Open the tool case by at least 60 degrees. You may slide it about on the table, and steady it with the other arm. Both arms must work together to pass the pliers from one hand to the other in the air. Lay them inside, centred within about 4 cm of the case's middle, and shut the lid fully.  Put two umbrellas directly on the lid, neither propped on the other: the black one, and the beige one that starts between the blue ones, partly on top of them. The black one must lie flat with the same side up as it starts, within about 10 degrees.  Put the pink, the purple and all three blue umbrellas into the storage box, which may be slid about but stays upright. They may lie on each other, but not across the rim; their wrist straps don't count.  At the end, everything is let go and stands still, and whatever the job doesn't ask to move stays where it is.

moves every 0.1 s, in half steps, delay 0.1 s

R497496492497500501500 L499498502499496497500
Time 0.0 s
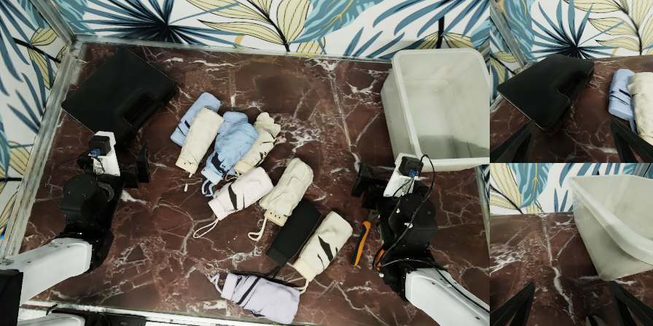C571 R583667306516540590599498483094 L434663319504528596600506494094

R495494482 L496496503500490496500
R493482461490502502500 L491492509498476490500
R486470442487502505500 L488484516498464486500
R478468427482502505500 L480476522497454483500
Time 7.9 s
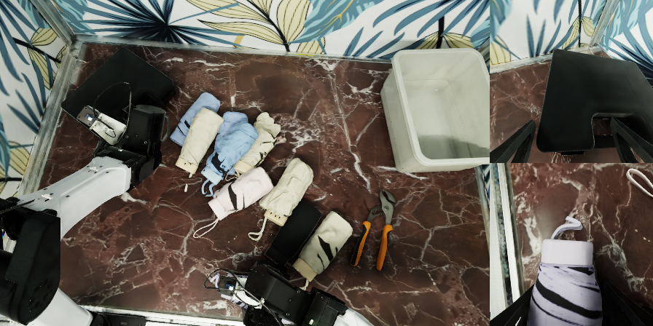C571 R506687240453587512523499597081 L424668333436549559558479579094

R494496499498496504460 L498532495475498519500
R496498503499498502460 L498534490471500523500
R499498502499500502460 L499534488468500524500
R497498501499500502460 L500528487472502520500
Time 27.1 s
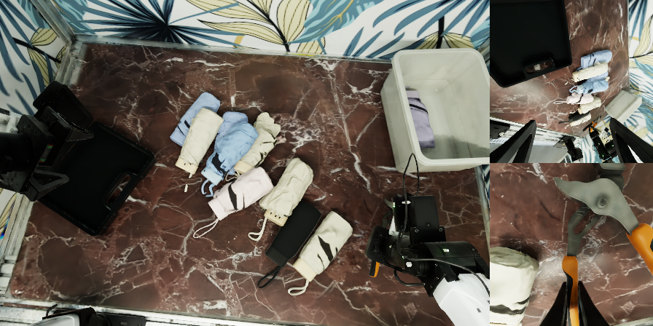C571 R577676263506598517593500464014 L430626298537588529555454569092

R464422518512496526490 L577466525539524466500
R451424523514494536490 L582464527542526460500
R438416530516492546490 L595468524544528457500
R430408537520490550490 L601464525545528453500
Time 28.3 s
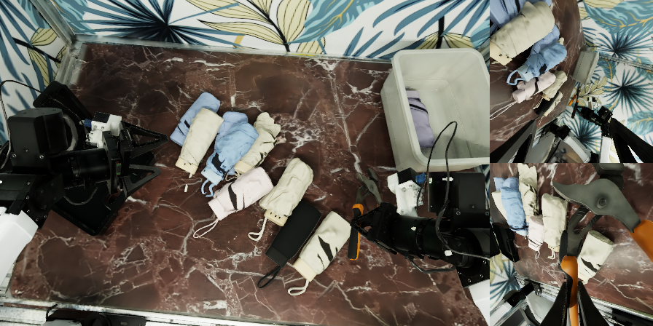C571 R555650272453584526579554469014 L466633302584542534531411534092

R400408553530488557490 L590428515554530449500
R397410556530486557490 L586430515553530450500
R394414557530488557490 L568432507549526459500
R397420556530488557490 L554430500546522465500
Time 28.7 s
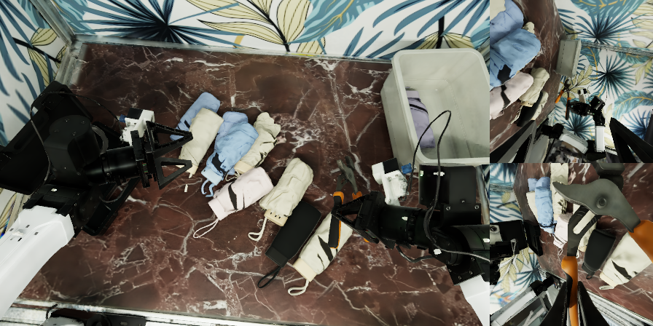C571 R545645276438573529567569473014 L477634305593521531515403521092

R396424554529488554490 L532430494539518475500
R396422554529488554490 L519436489533514483500
R396418554531488555490 L512448486528512489500
R396412554534486557490 L510460485521512493500
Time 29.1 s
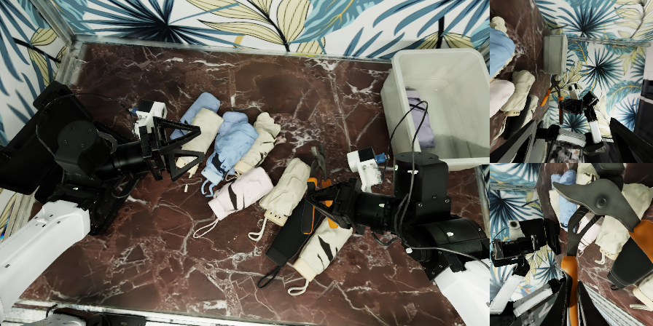C571 R532642282425558531553581476014 L482630307596507528504401511092

R398408553536486558490 L510468485519510494500
R399402551537486556490 L510472485518510495500
R402396545540486555490 L508476488515508496500
R409392540542486552490 L506482492513506497500
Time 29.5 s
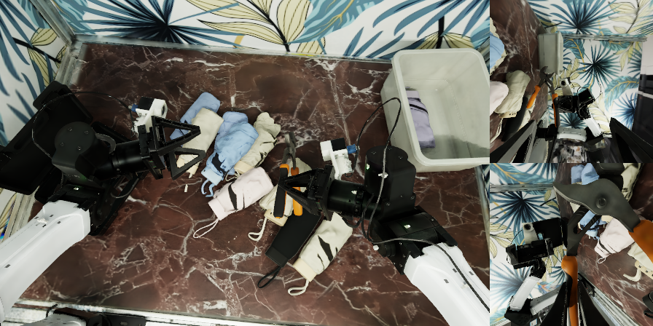C571 R518641290414540532534591478014 L483627306597503526502400505092

R425394530540486546490 L503488495507504499500
R439396524540488542490 L501494498
R448400515538488536490
R454406508538488532490
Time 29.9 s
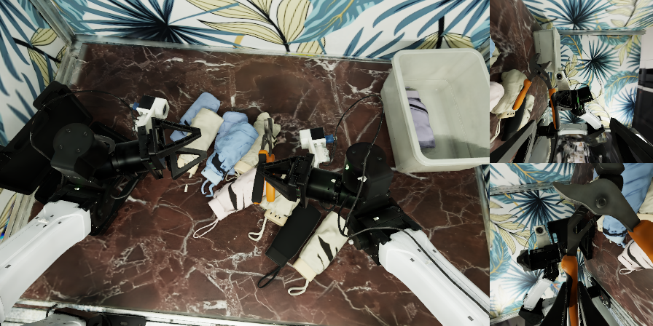C571 R509639295409526533521596481014 L484625305597502523501400502092

R458412504535488528490 L501498503
R464416505534488526490
R470418503533490523490 L501498503
R470416501534490521490 L500498504
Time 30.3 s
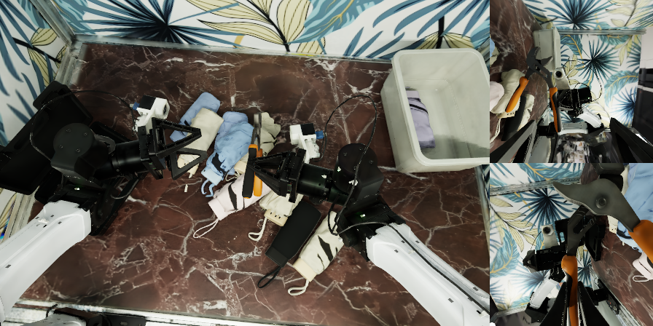C571 R504637298407517533512598483014 L484625305597502523501400502092

R469414500536490522490 L498498504
R468412502536490522490 L498498504
R474414503537492520490
R479414501536492518490
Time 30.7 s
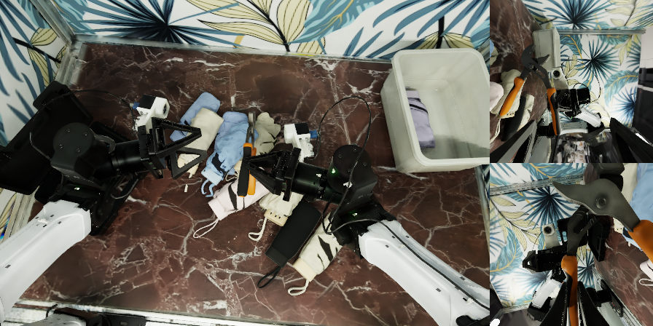C571 R501637298406514532509598483014 L484625305597501523501400501092

R484410501537494516490
R485412499537494516490
R485414499535494515490
R485416499535494515490
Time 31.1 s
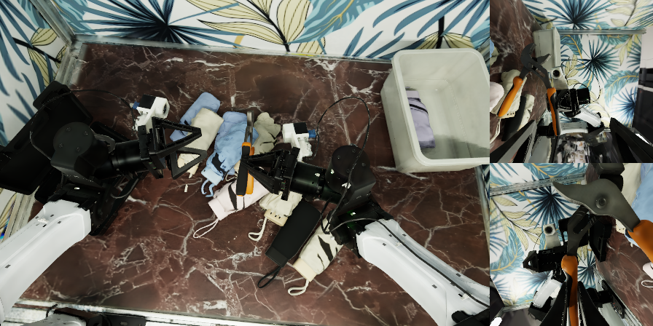C571 R501637298406512532507598484014 L484625305597502523501400501092

R487422498532494511490
R492434498528494511490
R497454496521496508490
R501470494515498505490
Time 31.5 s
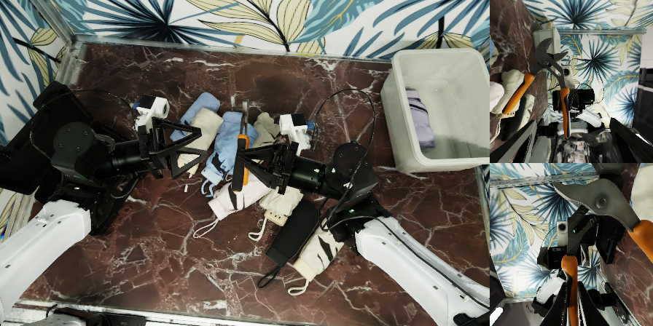C571 R499630299405506532504600493014 L484625305597502523501400502092

R502482496510498503490
R502488496
R502492496
R503494499
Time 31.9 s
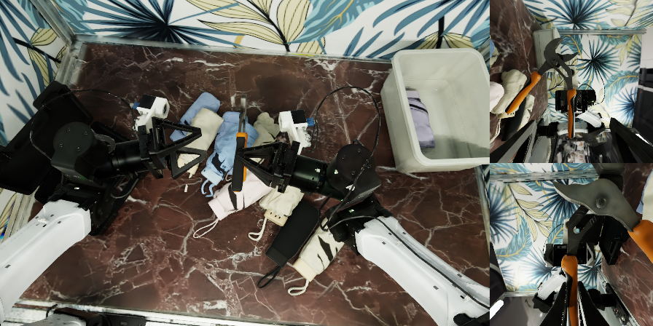C571 R499627298405502530501600498014 L484625305597502523501400502092

R503496499
R503496499
hold
hold
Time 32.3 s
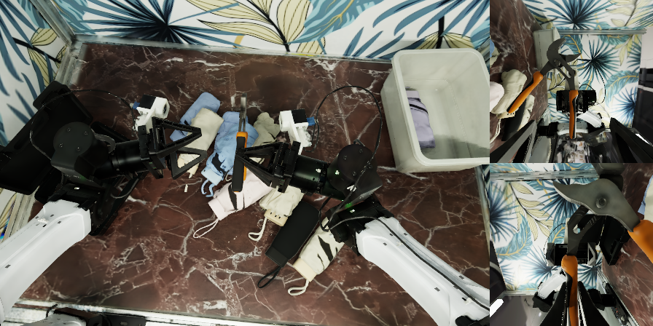C571 R499626298405501530501600500014 L484625305597502523501400502092

R501504503
R501506503
R501506503
R501506503
R501506503
R502504501 L501498498504500500500
R502502501503502499490 L501496498507500499500
R501496498510500498490 L501490498513498500500
R501492498516500499490 L502484496521498499500
R502484496527500500490 L501476494531498500500
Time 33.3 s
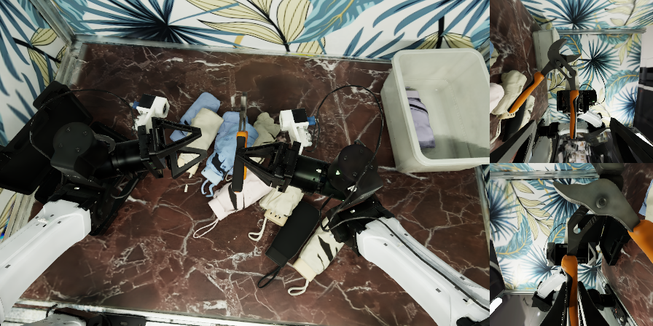C571 R499626298405501530502600502014 L484625305597501523502400499092

R504476493535500502490 L503470490540498500500
R503468490546498502490 L503462486549498500500
R504464487551498501490 L504456482556498499500
R503464484555498501490 L503452479561498499500
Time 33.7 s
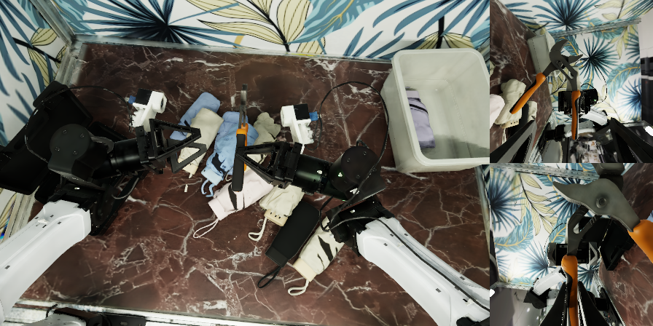C571 R499622298405496529501598517014 L484621305597498524502401483092

R505466485557498501490 L503454479563498500500
R505464485557498501490 L502456479563498500500
R505464485557498501490 L502456479563498500500
R505468485558498500490 L503454477563498500500
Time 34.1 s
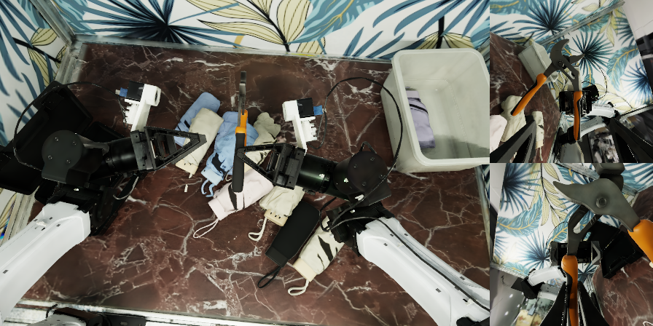C571 R499617296404489525500591542014 L484615303597492523502410457092

R504468487558498500490 L503454477563498500500
R505466489558500500490 L503450477563498500500
R504464491559500502490 L504448478563498500500
R503462495559500502490 L504446478565498499500
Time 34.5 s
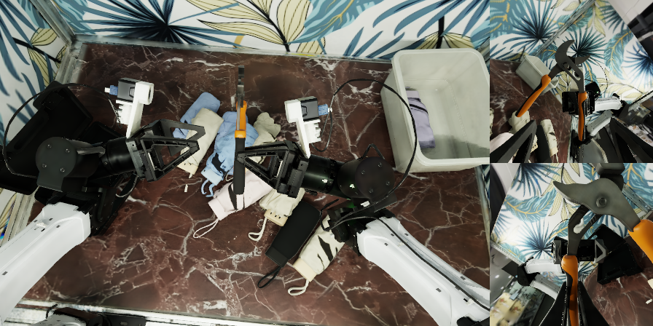C571 R499612293403483519499576564014 L485610301597486521503424435092

R503462495559500502490 L505444476565500499500
R503470499557500501490 L503446475565500499500
R502478501554502500490 L503450475564500500500
R501486503552502499490 L503454475563500500500
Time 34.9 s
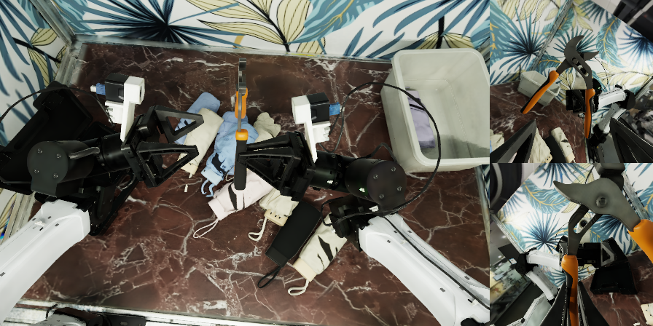C571 R500604290404476511496553585014 L485603299597481517504446416092

R500488504549502500490 L505456476562500501500
R499490506547502499490 L505458476562500501500
R498492508546502498490 L506460478560500500500
R499494511541502498490 L505466480555500501500
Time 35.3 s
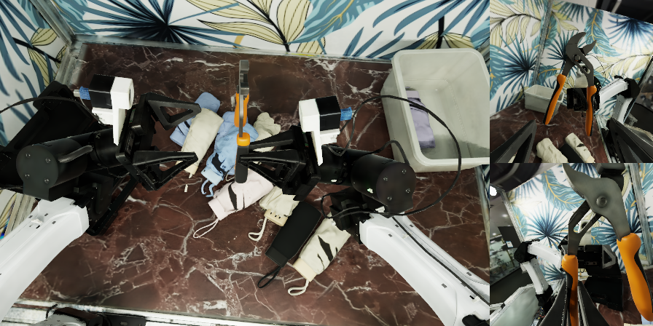C571 R500599288404473503495529595014 L485597297597477512505470405092

R498498513537502498490 L504472482551500501500
R497506519528502498490 L506482487541500502500
R497512521519504498490 L507488490535500502500
R497518525507504499490 L507496495523502503500
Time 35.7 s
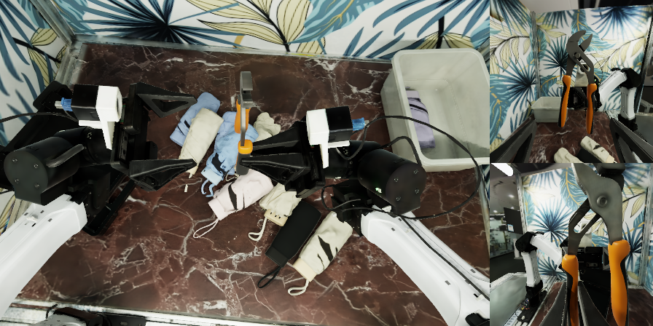C571 R501593286404473493493500600014 L485590294596474506506499400092

R496520527498504499490 L505502498514502503500
R496522531492504498490 L506508501505502503500
R494526535486504497490 L505512503
R493526537481506497490 L505512503
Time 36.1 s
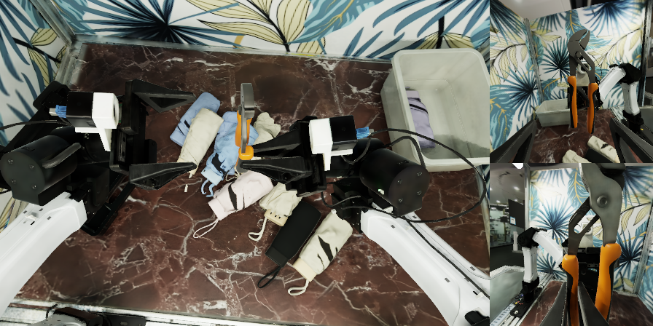C571 R501592284404473490492489599014 L485589293596474503506509401092

R493528537479506498490 L505512504
R495528538477506497490 L505512504
R494526535479506498490 L505510504
R497518530482506500490 L504508502
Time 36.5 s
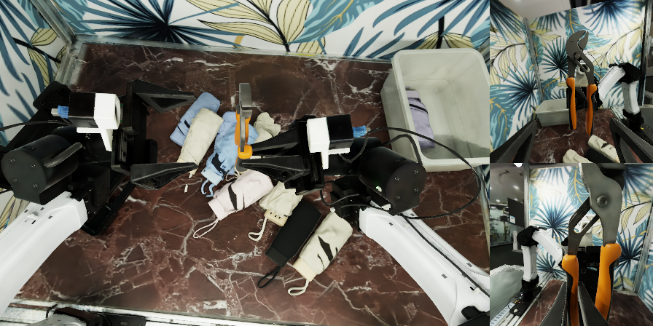C571 R500594286404474490492491599014 L486589293597474503506509401092

R499504520488504501490 L502504501
R500496509495504502490
R501492503
R501492498
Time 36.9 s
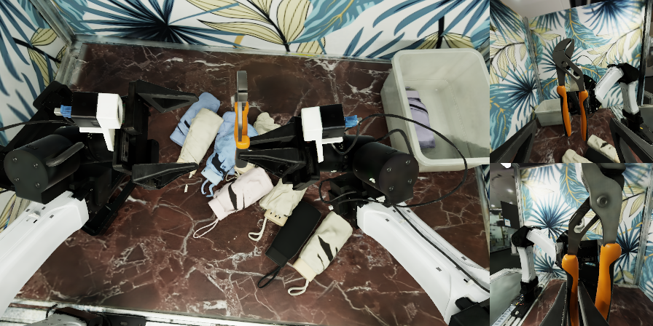C571 R500597289403475494495498600014 L486590293597474503505509401092

R500492496
R501492494
R501494494
R503494495
R501494494
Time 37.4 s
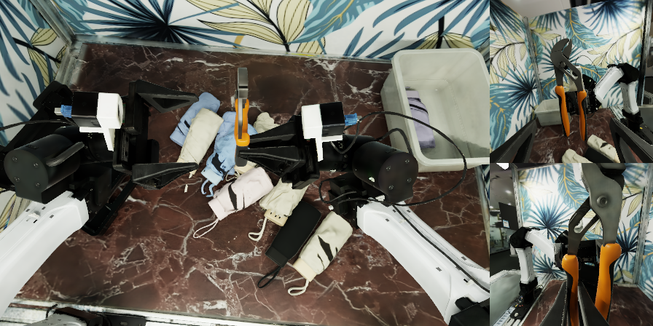C571 R500597290403474495495499600014 L486590293597474503505509401092

R501494494
R501494494
R503494495 L506500501
R503494495 L515500501496500498500
R503494495 L537496502494500499500
R501496494 L552492508490498497500
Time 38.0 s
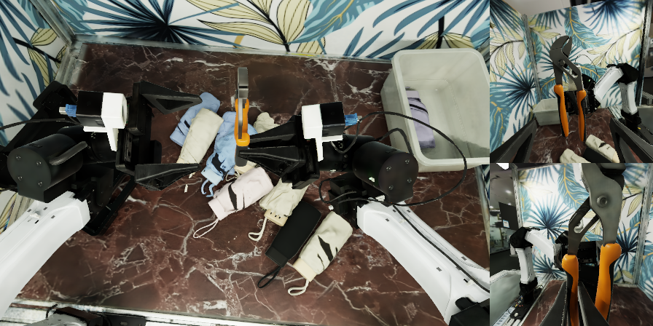C571 R500597290404474495495499600014 L488590293597475502503507400092

R501496494 L561484512490494497500
R501496494 L563476517493492496500
R502496496 L556474521497490496500
L554476522499488497500
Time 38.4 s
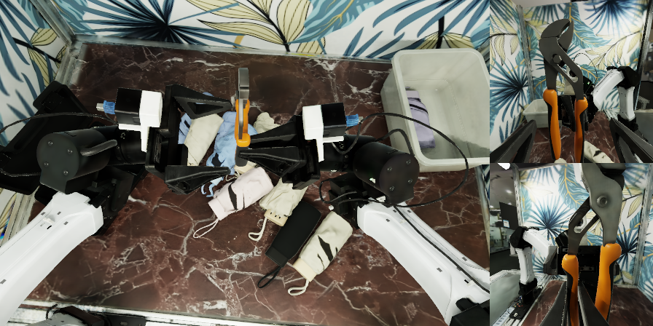C571 R500596289404474495495498600014 L498590292597476500500501400092

L538484523499488497500
L528486520501490498500
L511488519504490497500
L505486513504492495500
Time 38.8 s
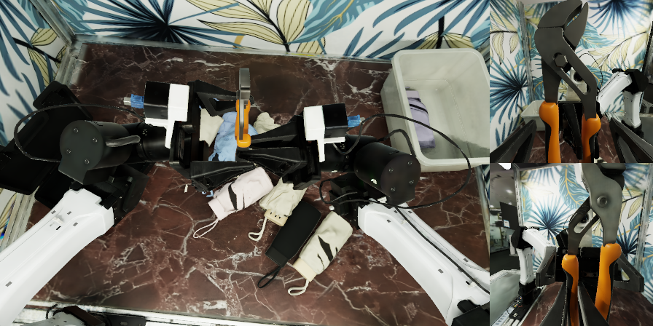C571 R500596289404474495495497600014 L505589293597476502502499400092

L500484509506494496500
L499484506506494496500
L497484505506496496460
L498482504506496496460
